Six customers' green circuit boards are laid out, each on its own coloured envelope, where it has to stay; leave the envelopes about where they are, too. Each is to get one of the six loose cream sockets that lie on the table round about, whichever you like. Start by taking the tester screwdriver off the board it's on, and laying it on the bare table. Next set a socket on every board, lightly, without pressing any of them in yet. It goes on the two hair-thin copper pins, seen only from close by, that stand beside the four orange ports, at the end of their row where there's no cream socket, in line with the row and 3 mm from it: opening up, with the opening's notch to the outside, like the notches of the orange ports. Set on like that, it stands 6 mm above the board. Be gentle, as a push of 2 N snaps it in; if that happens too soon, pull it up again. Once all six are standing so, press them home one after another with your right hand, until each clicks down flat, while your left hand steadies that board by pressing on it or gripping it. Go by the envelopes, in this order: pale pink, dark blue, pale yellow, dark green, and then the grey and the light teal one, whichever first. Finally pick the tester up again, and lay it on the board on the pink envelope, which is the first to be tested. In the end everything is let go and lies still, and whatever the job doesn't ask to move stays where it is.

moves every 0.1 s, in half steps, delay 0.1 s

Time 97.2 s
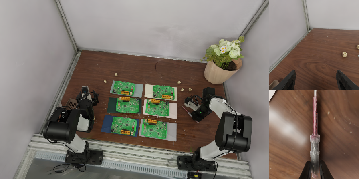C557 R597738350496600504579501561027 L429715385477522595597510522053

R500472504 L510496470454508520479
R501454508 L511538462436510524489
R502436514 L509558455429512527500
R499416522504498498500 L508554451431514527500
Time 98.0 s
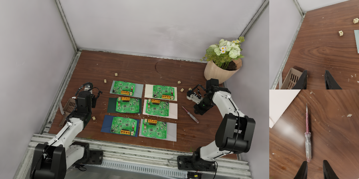C557 R597724357496600506578499562028 L431712377480554581595532502033

R478484567489492495500 L514520448444524517500
R485496542489496495500 L509514459459520513500
R486494548493496495500 L509514459461520511500
R485488556495496493500 L511516456457522511500
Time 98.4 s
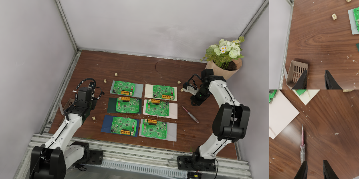C557 R594721368496600503574501567028 L433714371482570569591538485033

R488488552497498494500 L508508467467518508500
R485492558497496494500 L510504467465520508500
R485494558495496495500 L509508461461522509500
R488492550497498494500 L508506469466518506500
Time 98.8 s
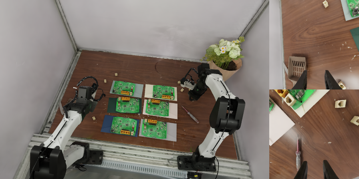C557 R592721377497600502572501569028 L434714367485580559588538471033

R485496554495496495500 L508506465464522504500
R485494554493496493500 L511508458460524505500
R488494548495496493500 L508504467468520504500
R484500550495494493500 L508502463466522504500
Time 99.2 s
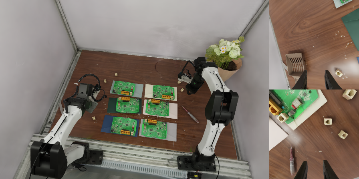C557 R590721389498600502570500571028 L436715363487587547583535456033

R482502549491494493500 L509504457462526503500
R487500544493496495500 L506502465468520502500
R487520538493496495500 L506504463466522500500
R487534526489494495500 L507504455460524499500
